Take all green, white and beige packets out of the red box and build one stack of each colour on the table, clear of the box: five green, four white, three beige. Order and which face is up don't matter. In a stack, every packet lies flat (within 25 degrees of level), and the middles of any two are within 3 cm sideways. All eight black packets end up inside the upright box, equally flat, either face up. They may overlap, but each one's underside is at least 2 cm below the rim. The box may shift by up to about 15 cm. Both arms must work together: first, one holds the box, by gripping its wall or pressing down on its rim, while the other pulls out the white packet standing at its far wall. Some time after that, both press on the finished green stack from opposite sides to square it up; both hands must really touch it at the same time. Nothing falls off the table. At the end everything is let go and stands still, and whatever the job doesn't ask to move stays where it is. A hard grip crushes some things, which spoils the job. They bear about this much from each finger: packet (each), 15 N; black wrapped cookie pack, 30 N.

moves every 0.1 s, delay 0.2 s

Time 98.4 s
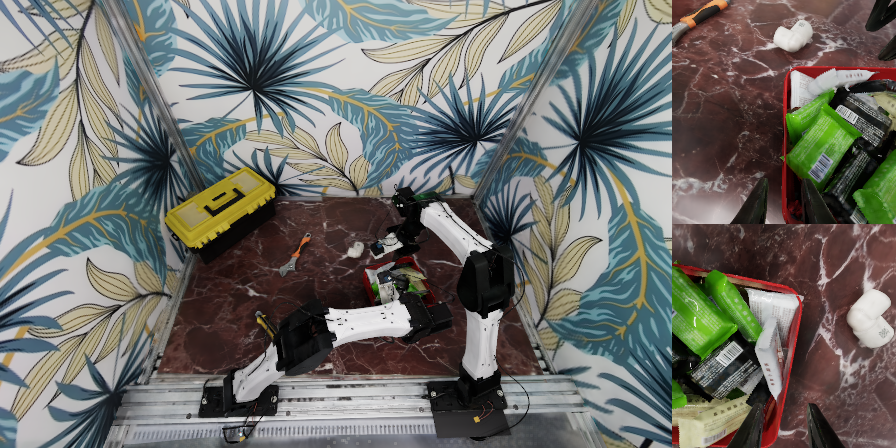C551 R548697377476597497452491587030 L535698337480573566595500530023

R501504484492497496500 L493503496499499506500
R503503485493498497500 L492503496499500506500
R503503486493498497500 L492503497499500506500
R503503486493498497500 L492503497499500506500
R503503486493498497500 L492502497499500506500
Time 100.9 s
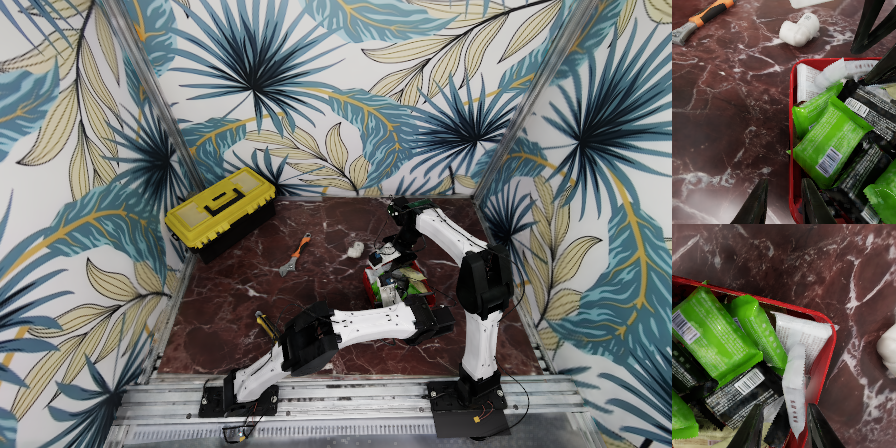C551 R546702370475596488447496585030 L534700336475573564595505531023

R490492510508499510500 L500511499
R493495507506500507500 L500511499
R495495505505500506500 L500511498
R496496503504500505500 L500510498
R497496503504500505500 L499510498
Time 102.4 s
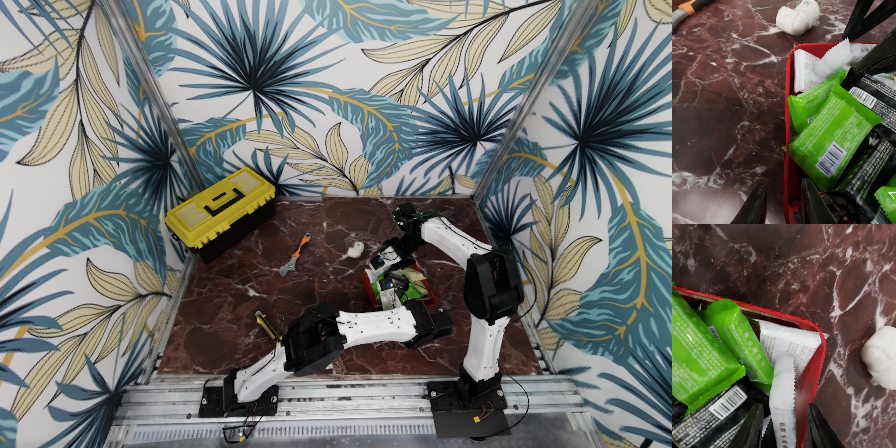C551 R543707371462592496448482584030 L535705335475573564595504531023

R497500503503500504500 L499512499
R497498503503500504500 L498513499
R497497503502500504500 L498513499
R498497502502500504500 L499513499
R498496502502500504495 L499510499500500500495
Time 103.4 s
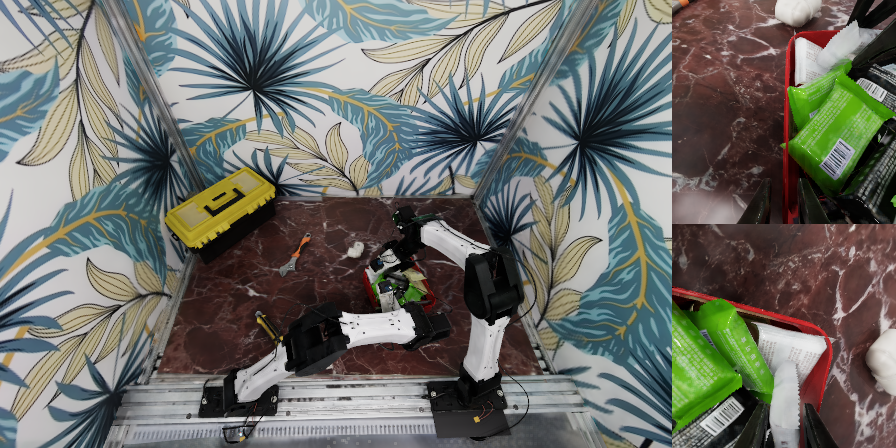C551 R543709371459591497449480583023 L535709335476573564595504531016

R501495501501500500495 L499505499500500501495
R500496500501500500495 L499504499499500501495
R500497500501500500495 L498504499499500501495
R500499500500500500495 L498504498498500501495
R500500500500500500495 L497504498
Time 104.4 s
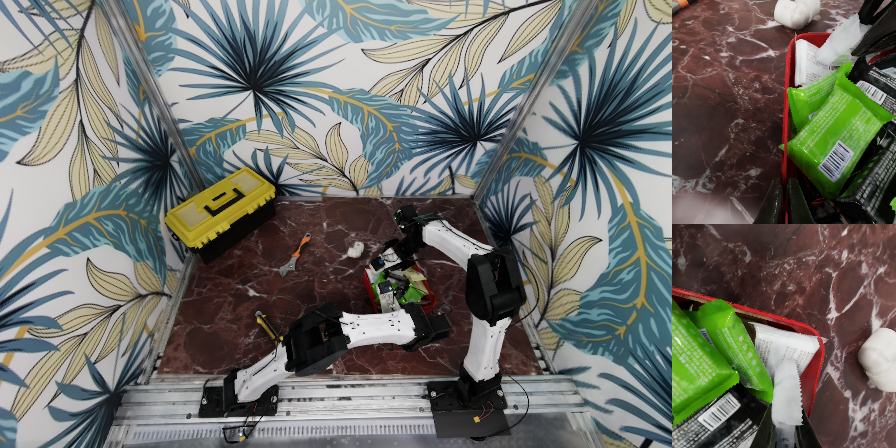C551 R543708372458591498449478583009 L535709336476572565595503531004

L498504498
L498504498
L498504498
L498504498
L498504498
L498504498
L498504498
L498504498
R502491499 L498504498
R504481499 L498504498
R505461499 L498504498
R504441500 L498504498
R502433499502498499500 L498504498
R502433498503496498500 L498504498
R504451493505491494500 L498504498
R507470488506486489500 L498504498
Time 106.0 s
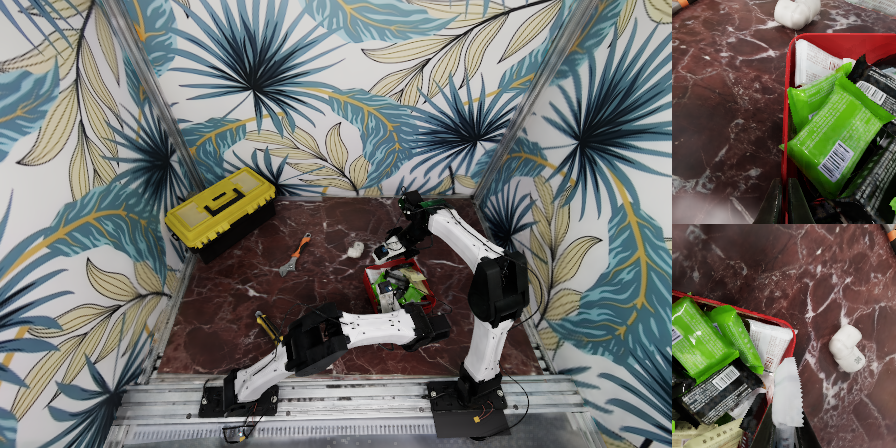C551 R543691374457590501449474582009 L535709336476572566595503532004

R510484487508483485500 L498504498
R509486490511481484500 L498504498
R509485493514480485500 L498504498
R509484496516484484500 L498504498
R508488497512490487500 L498504498
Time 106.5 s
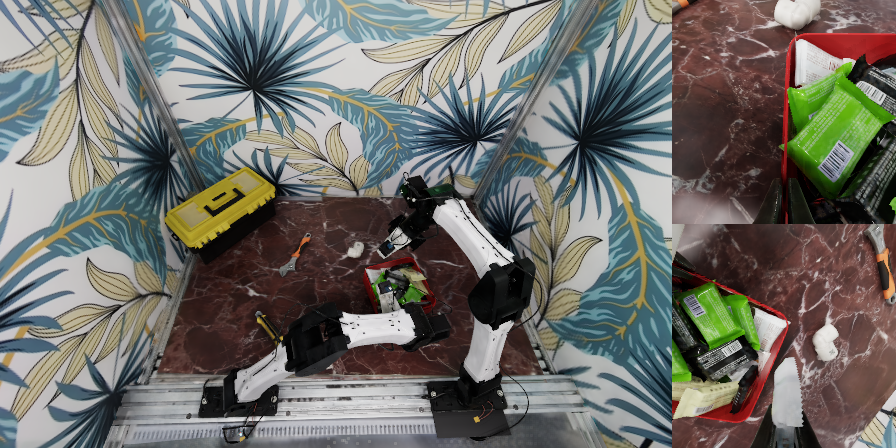C551 R544680373463593504436472571009 L535709336476572566595503532004

R505493499507494491500 L498504498
R505499500503497494500 L498504498
R504502501502499495500 L498504498
R503501500501499496500 L498504498
R503501500501499496500 L498504498
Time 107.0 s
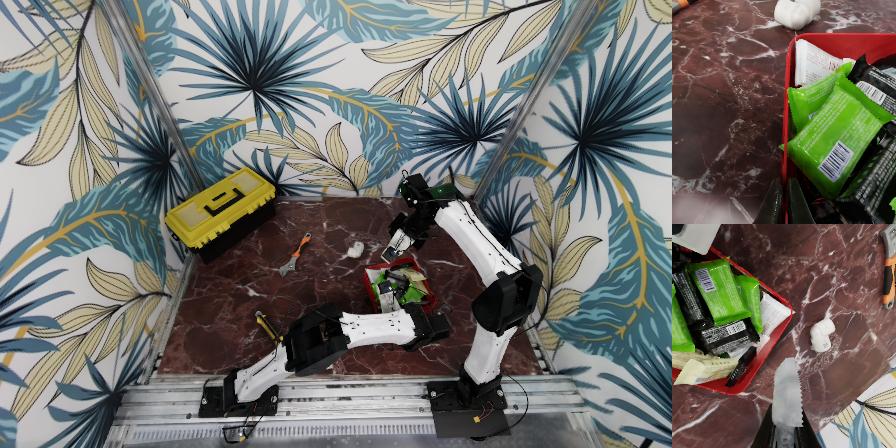C551 R546676373471595512424470558009 L535709336476572566595503532004

R501501499500499497500 L498504498
L498504498
L498504498
L498504498
L498504498
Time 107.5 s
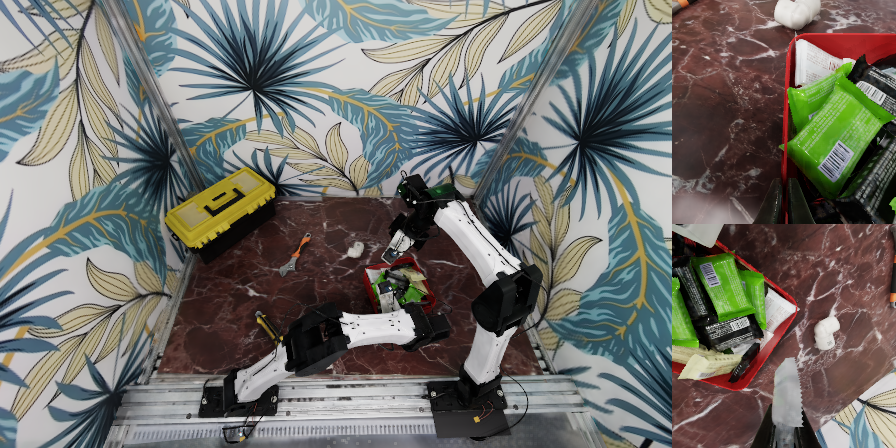C551 R547676372475596513423472557009 L535709336476572566595503532004

L498504498
L498504498
L498504498
L498504498
L498504498
L498504498
L498504498
L498504498
L498504498
L498504498
L498504498
L498504498
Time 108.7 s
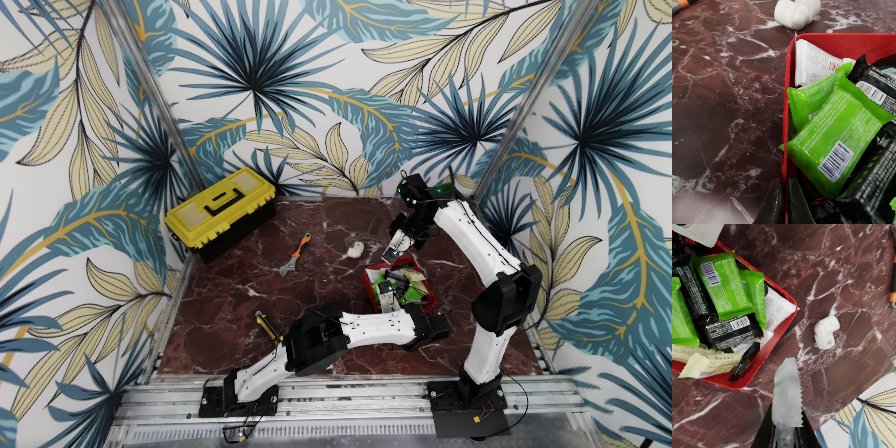C551 R547676373475596513423472557009 L535709336476572566595503532004

L498504498
L498504498
R514503499504507503500 L498504498
R528506498507513505500 L498504498
R540508496510519508500 L498504498
R544499503516522510500 L498504498
R528492509516517509500 L498504498
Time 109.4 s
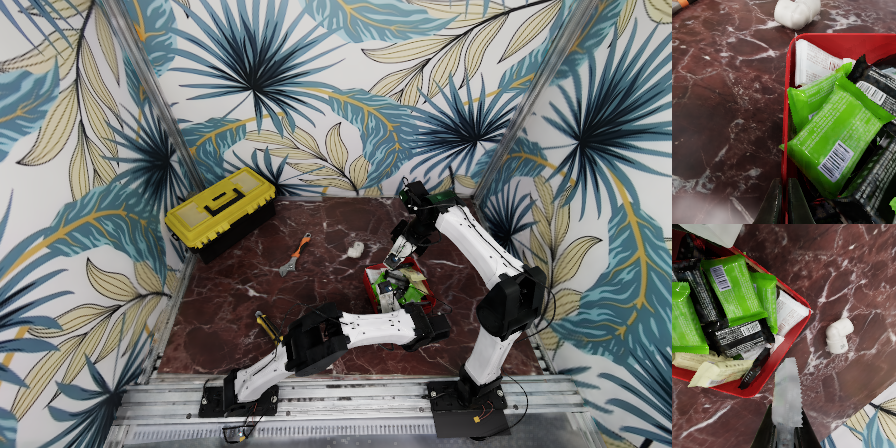C551 R551681369476596512426474561009 L535709336476572566595503532004

R524496510516514509500 L498504498
R527502510516513510500 L498504498
R529506506514512509500 L498504498
R535503507516514509500 L498504498
R533500509519514509500 L498504498
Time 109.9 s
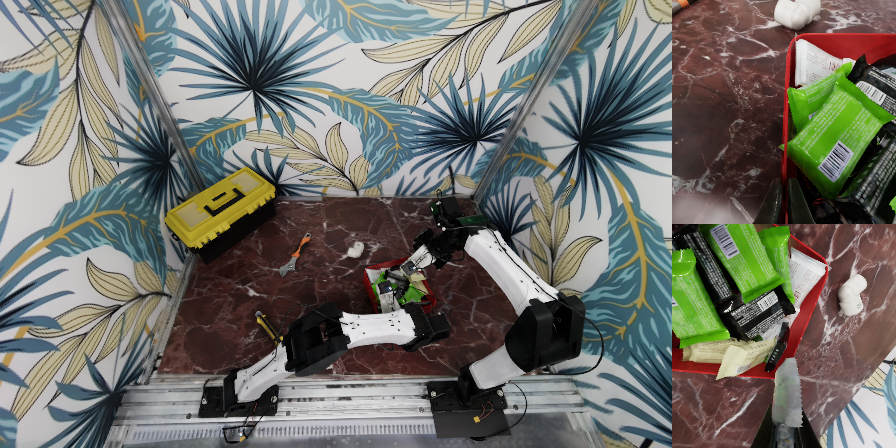C551 R566685367473592528442461571009 L535709336476572566595503532004

R530501507518512509500 L498504498
R532500508518513509500 L498504498
R534500509519513509500 L498504498
R531500508518512508500 L498504498
R532500507518511508500 L498504498
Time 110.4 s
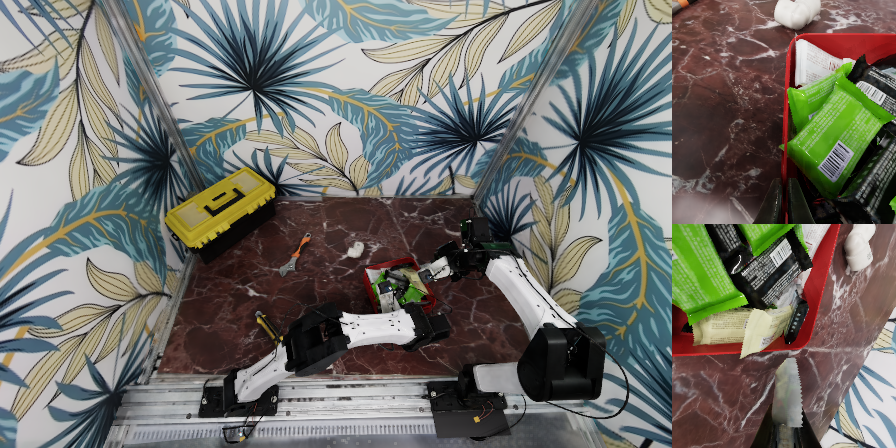C551 R578690366472586543457449574009 L535709336476572566595503532004

R534500508520511508500 L498504498
R532499507518510507500 L498504498
R533500506519510506500 L498504498
R534498508521510506500 L498504498
R532498506520509505500 L498504498
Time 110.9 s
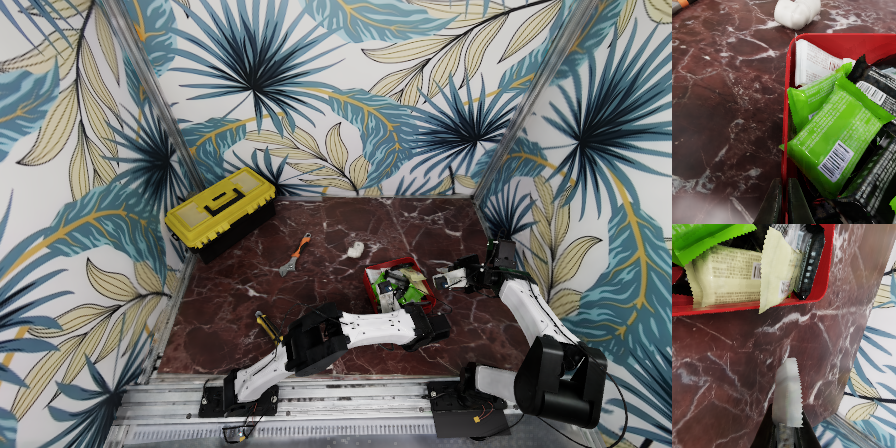C551 R594697365474576560477435573009 L535709336476572566595503532004

R532500507521508503500 L498504498
R531500508523507501500 L498504498
R527500507521505500500 L498504498
R520504508520504498500 L498504498
R514504510519503497500 L498504498
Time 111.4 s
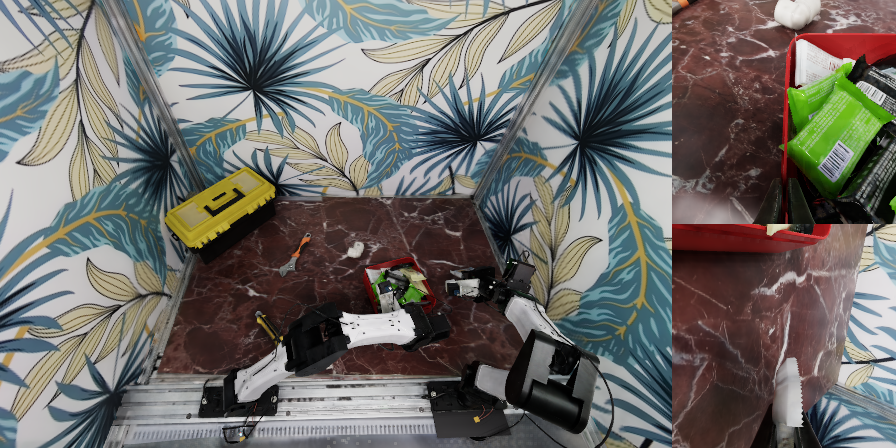C551 R607703364479564574491423564009 L535709336476572566595503532004

R511506508518503496500 L498504498
R512502508517504496500 L498504498
R511493508516503495500 L498504498
R510490508513502496500 L498504498
R508491507511502497500 L498504498
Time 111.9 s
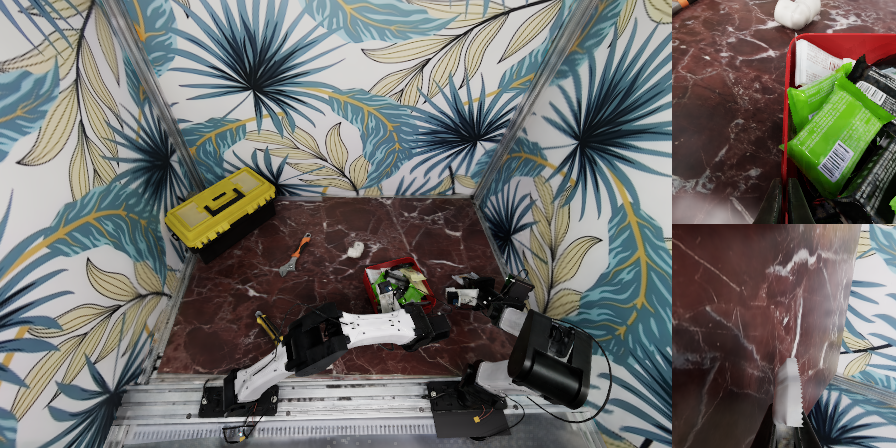C551 R610712364482555581493417555009 L535709336476572566595503532004

R506496504508502498500 L498504498
R504500501506502499500 L498504498
R504500501506501499500 L498504498
R504500501506501499500 L498504498
R504498501505501499500 L498504498
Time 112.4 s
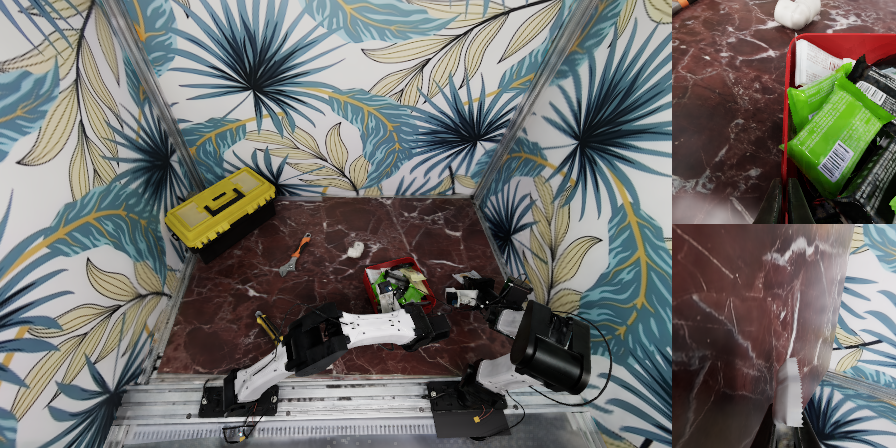C551 R611713366483551584491414550009 L535709336476572566595503532004

R503495500505502499500 L498504498
R504492501506502499500 L498504498
R503493500505502499500 L498504498
R503494499504501499500 L498504498
R503495499504501500500 L498504498
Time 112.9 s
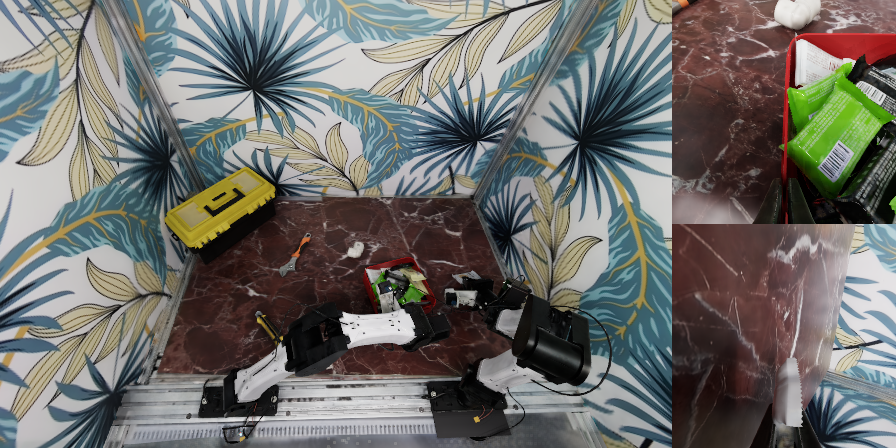C551 R611715366483550585491413549009 L535709336476572566595503532004

R503495499503501500500 L498504498
R502495500503501500500 L498504498
R501496501 L498504498
R500497500 L498504498
L498504498
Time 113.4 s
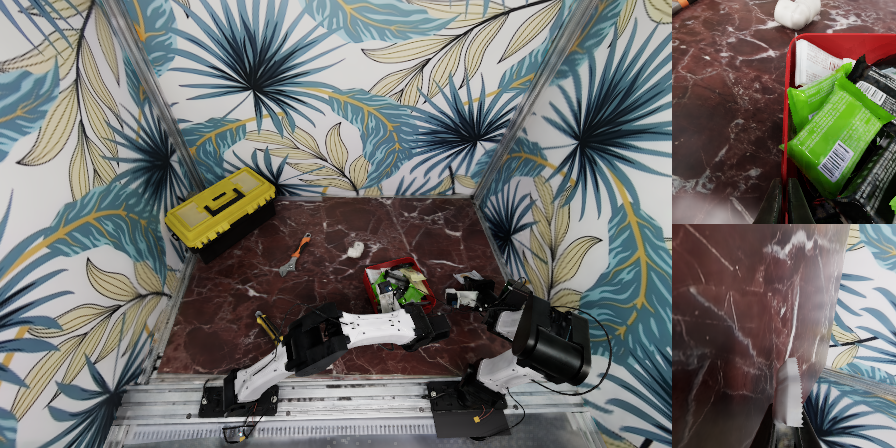C551 R612714366484547587491412547009 L535709336476572566595503532004

L498504498
L498504498
L498504497
L498504498
L498504498
L498504498
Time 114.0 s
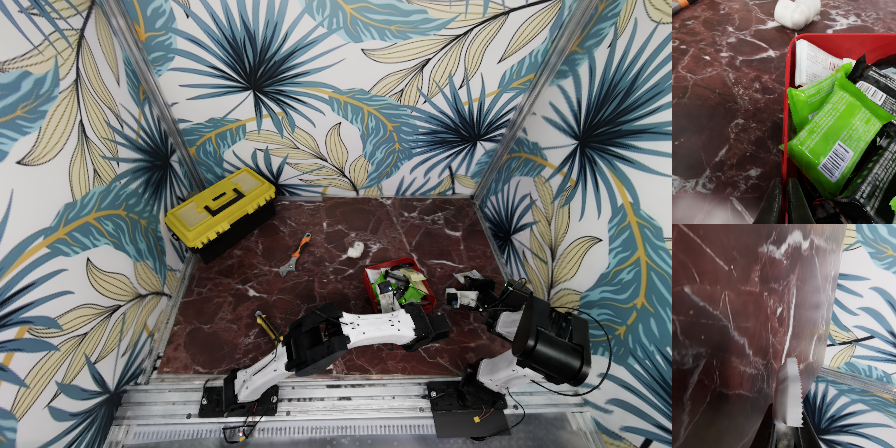C551 R612713366485546587491411546009 L535709336476572566595503532004

L498504498
R500504500 L498504498498500501519
R500507500 L498504498498500501519
R500510500 L499503498498500501511
R500513500
R500513500
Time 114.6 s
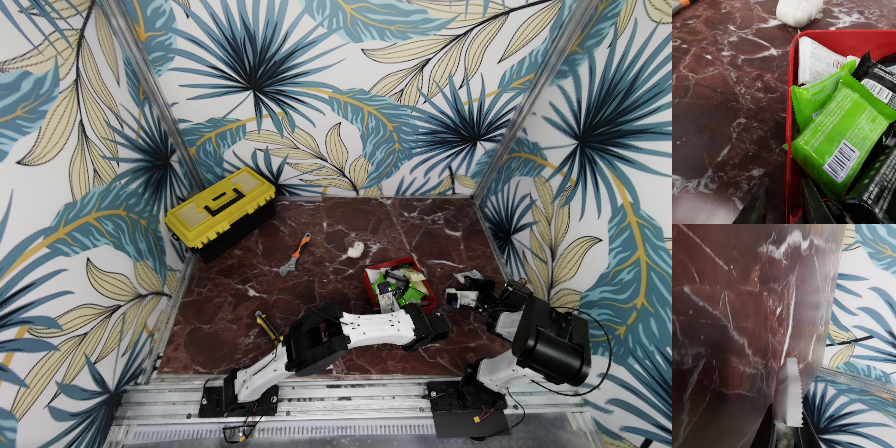C551 R612713366485546587491411545009 L535710335475572565595504532021

R501512501
R501508502 L500497499
R501504502 L500493499
R501501502501500499518 L500489499
R501502501500500499518 L500485500
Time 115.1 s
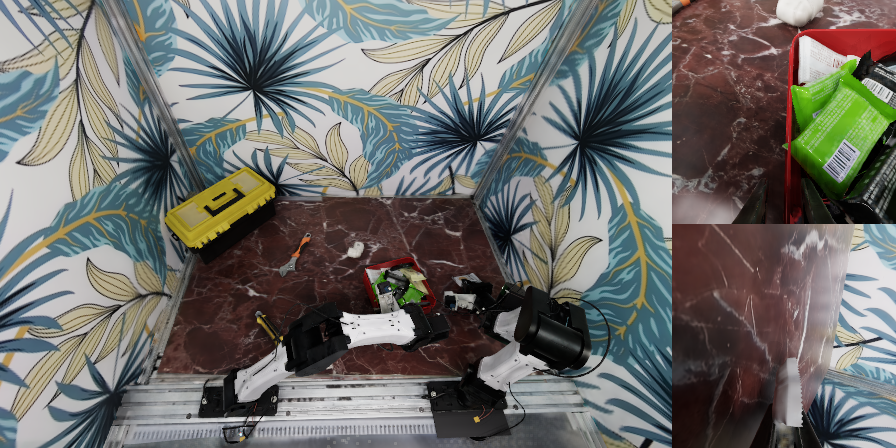C551 R612718366484547587492412546009 L535710335475572565595504532022

R502502491499500500510 L500482501
R503502481 L501479502
R503490475499502501500 L502473503503500499500
R500477476498502503500 L503467504504500498500
R497472484496507508500 L502462505504500498500
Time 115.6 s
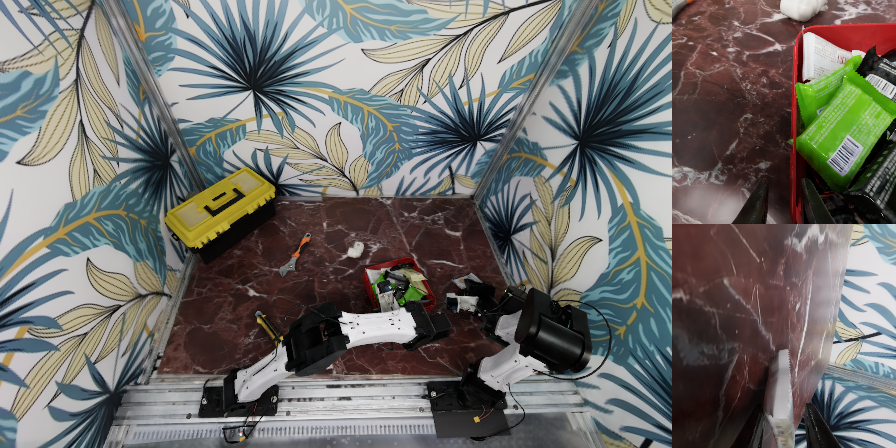C551 R614717363487546588493411546027 L534708334474574561595507532022

R494478488492512514500 L499461505504501498500
R493487491488517520500 L495464505505508498500
R497488493487521522500 L491467506506515497500
R499486494487524522500 L489465508507522494500
R500485494487525522500 L496460513509526489500
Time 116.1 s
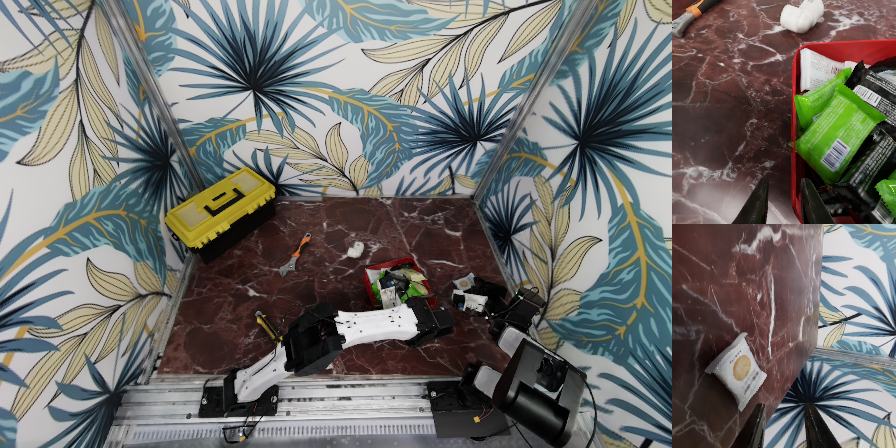C551 R613703358493544590505410544027 L532703334473575561595511528022

R497488493486526522529 L504460516510528486500
R495491492486527521529 L507463518510528486500
R491495490487527521514 L508465518510528486500
R490497489487528520500 L508465517511529486500
R489500489488529519500 L508463516511529486500
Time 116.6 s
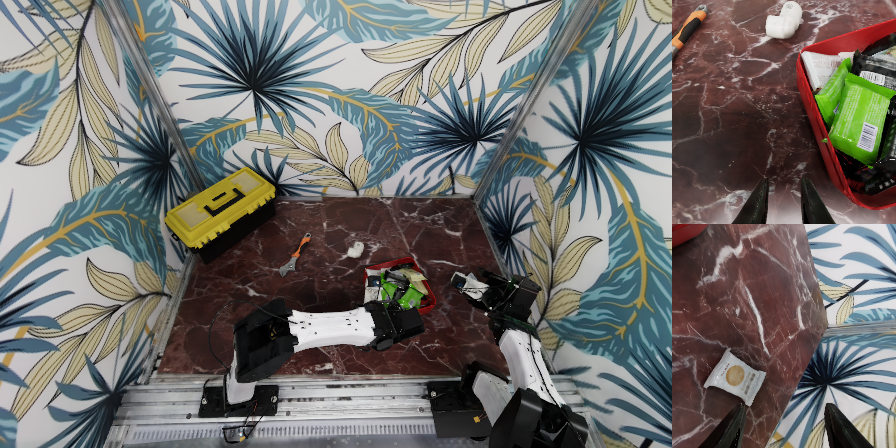C551 R609694357503552585536420548055 L522700333494575565599511497022

R488500490489530518500 L508460515511530486500
R488502489490530517500 L509459515511530485500
R489501489491531516500 L507459514511530485500
R490500490492531515500 L506459513511530486500
R490499491492531515500 L506459512512530486500
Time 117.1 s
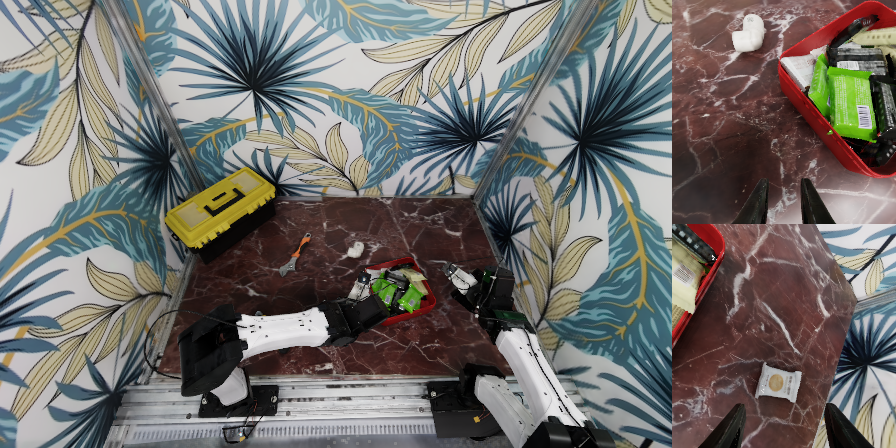C551 R599694354509565576565439545055 L516698336521575563593505463022

R489499491493531515500 L506459510512530486500
R489498491493531514500 L504459509512531486500
R487498491493531514500 L503458508512531486500
R487497491493530514500 L502458507513532486500
R486497491494530514500 L502459506514532486500
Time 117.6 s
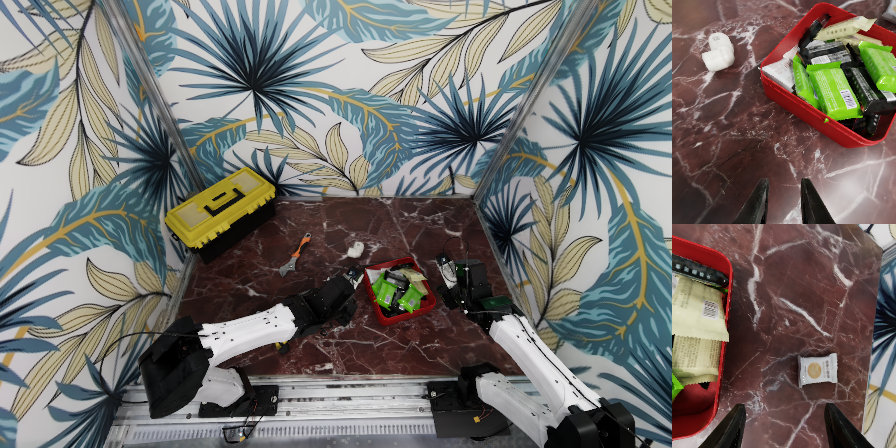C551 R589695351516576563587459528055 L511696340545573551576499435022

R486498490494529513500 L501460504514533486500
R485498490494529513500 L500461503514533487500
R484498491494528513500 L498461502514533487500
R483497491494528513500 L497461501514534488500
R482497491494527513500 L497460502515534488500
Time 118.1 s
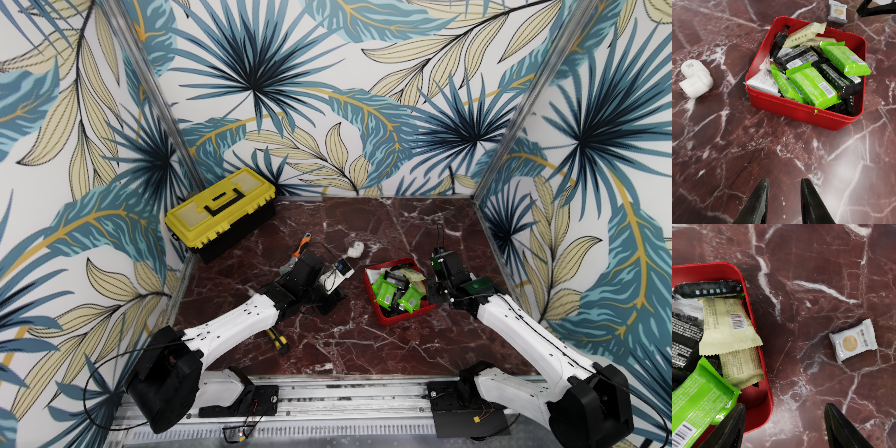C551 R579696349516585550598480503055 L505692343566568533550493414022

R481498491494527513500 L502465501514526490500
R479498490493526514500 L505472497512517492500
R478499490493525514500 L506476497511510493500
R478499490493524514500 L506477502510506494500
R485499492495518509500 L505477505510504494500
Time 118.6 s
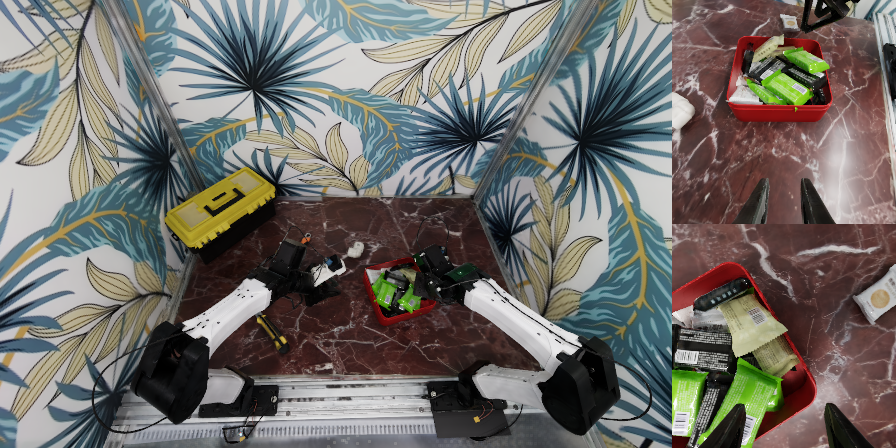C551 R571696347514591539597496476055 L503688344577562516525493403022

R487500493495516508500 L505477507510502495500
R489501494495515508500 L505478507509501495500
R488501495495514507500 L504481507508500496500
R492499496496510505500 L502486506506500497500
R494501497497508504500 L501491504504500498500
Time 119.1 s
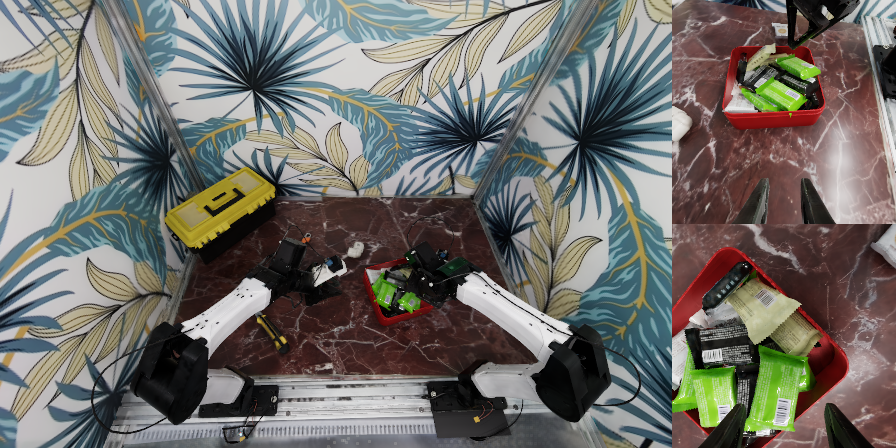C551 R563696345506595530587510451055 L504685343580559514519497402022

R496502497497508504500 L501496502
R497505498496509504500
R498508498496509504500
R498508498496508503500
R500506499498505501500
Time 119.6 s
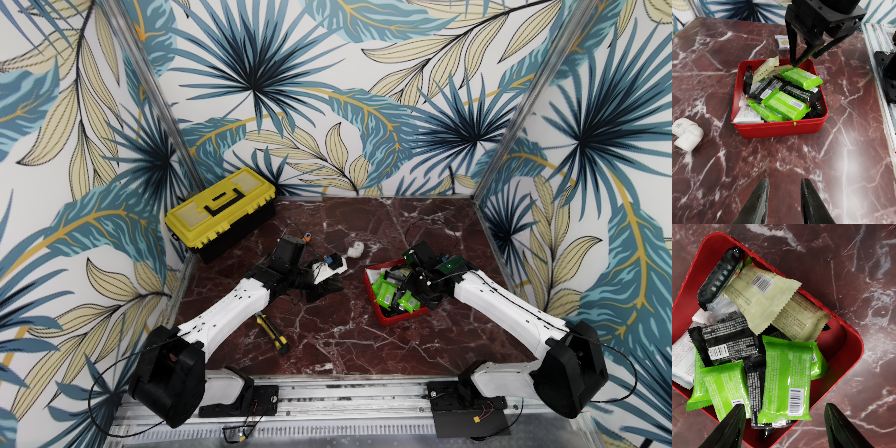C551 R560697344501597526579515441055 L505682344581556516519501402022

R503505499498503499500
R504504499498501497500
R505504499498501497500
R505503499499500496500
R505502499499500497500
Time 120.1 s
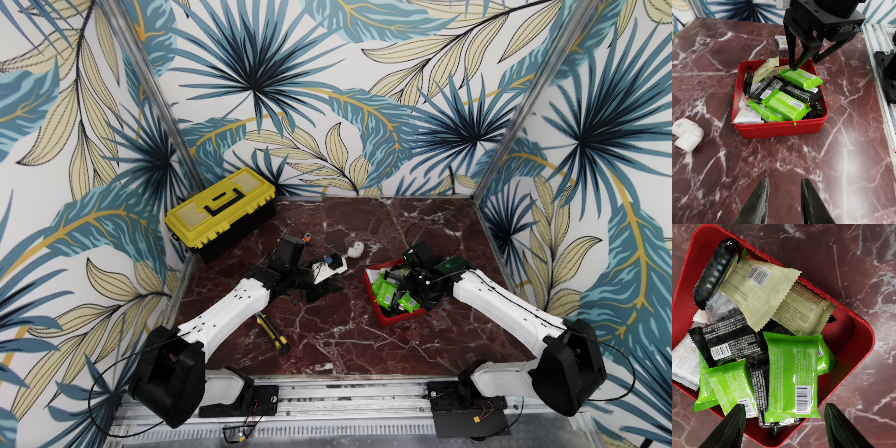C551 R559698344497597524575518436055 L505682344581556516519501402022

R504501499499500497500
R504501499500500497500
R504500500
R503499500
R502499499
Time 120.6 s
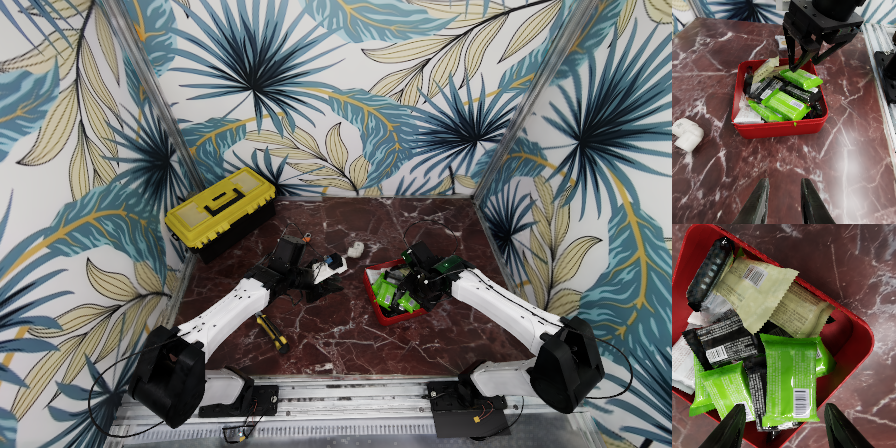C551 R559699344499597524575517436055 L505682344581556516519501402022

hold
hold
hold
hold
hold
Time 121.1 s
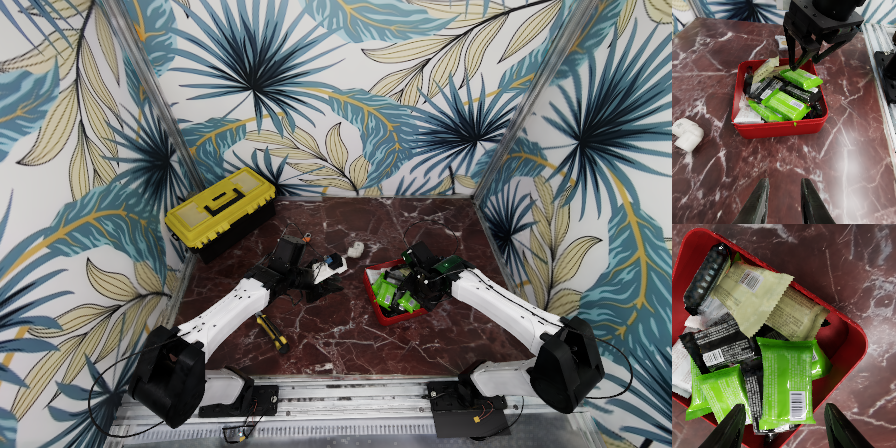C551 R560699344501597524575515436055 L505682344581556516519501402022

R500502501501500503500
R500505502503501505500
R500506502504501506500
R497506504505501508500
R495504507506501510500
R494504508506500510500
R492504508505499508500
R490504508504498506500
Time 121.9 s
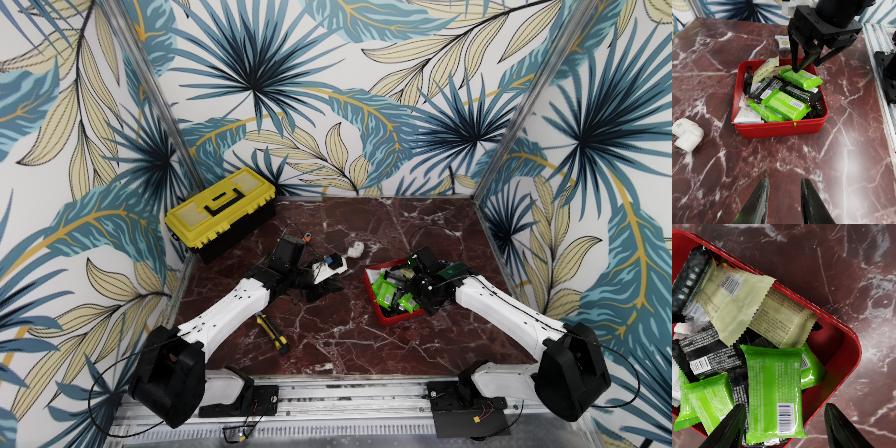C551 R562703343498597526572519434055 L505682344581556516519501402022

R490504507503498505500
R491506506502498504500
R492509505501498504500
R492509505500498503500
R492510504500498503500
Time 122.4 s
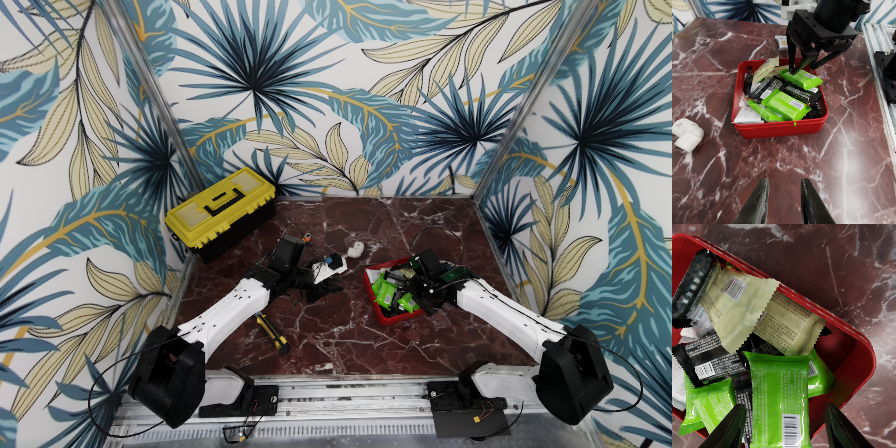C551 R562704345495596529571524434055 L505682344581556516519501402022

R491510505500498503500
R492508504501498503500
R492507503500498503500
R493505503501499503500
R494504503500499503500
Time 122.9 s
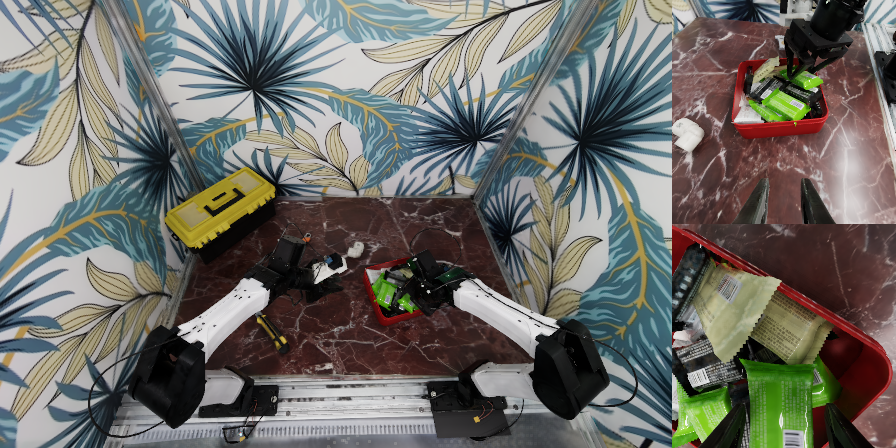C551 R561707346495596529571524434055 L504682344581556516519501402022

R494504502500499503500
R494503502500499503495
R494503502500499503495
R494503501500499503495
R495503501500499502495
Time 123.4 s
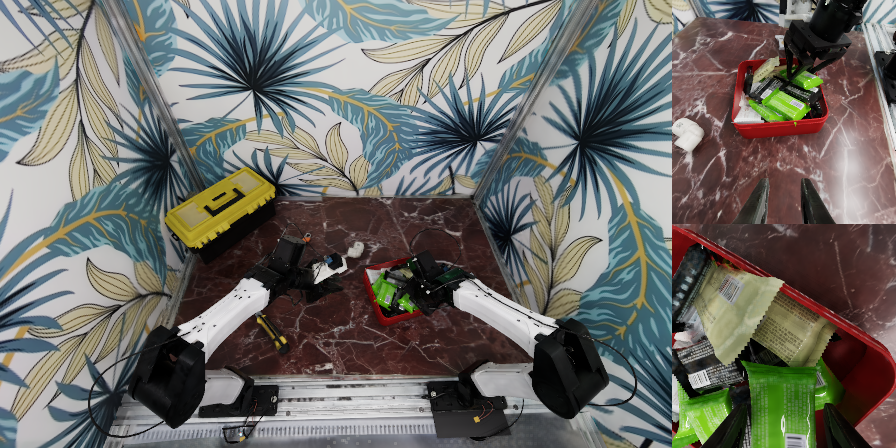C551 R561708346494595529571524434052 L504682344581556516519501402022

R496502500500499502495
R498501501500499501495
R499500500500500501495
R500500500500500500495
R500500500500500500495
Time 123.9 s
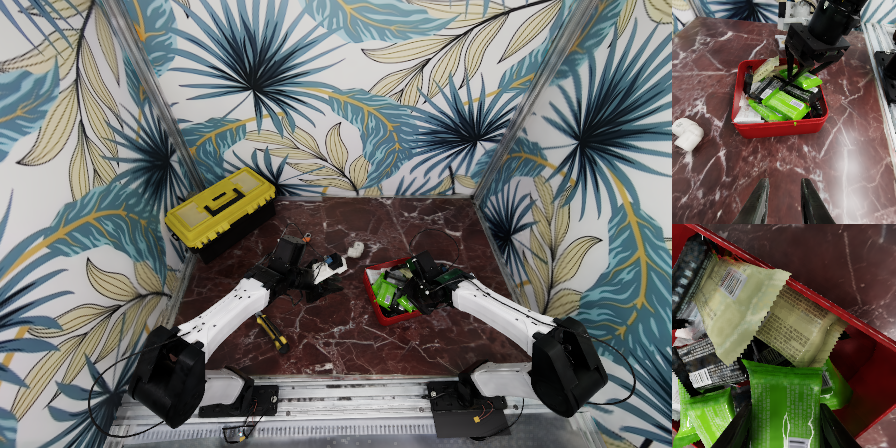C551 R560708346492595529571526435043 L504682344581556516519501402022

hold
hold
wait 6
R500489500500500500495
R500479500500500500495
R500459499500497499495
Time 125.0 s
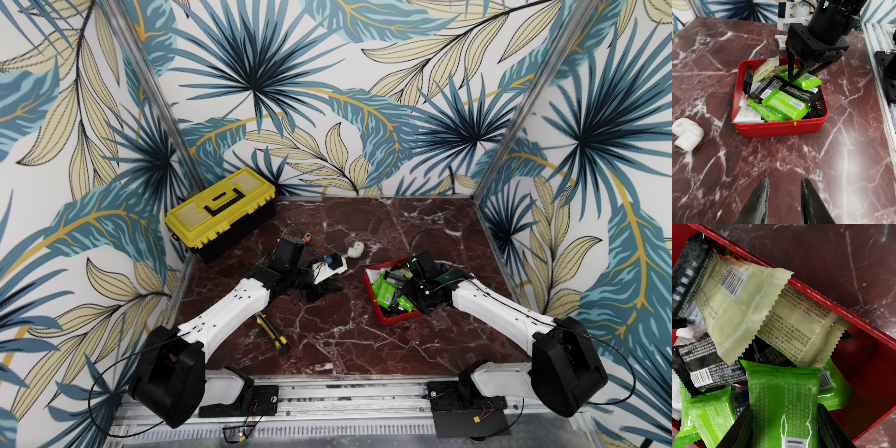C551 R559708346492595529571526435040 L504682344581556516519501402022

R500441500502495498508
R504447484503488495500
R510464465503483492500
R512486462500485490500
R515496459499485489500
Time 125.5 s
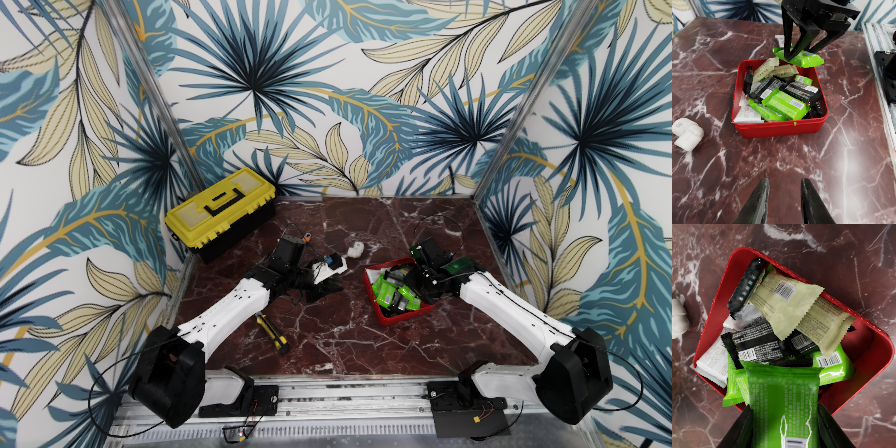C551 R558695348490594532573529438039 L504682344581556516519501402022

R516501459500484488500
R514501462501485489500
R515500462503483489500
R516504463504481488500
R516514463504478486500
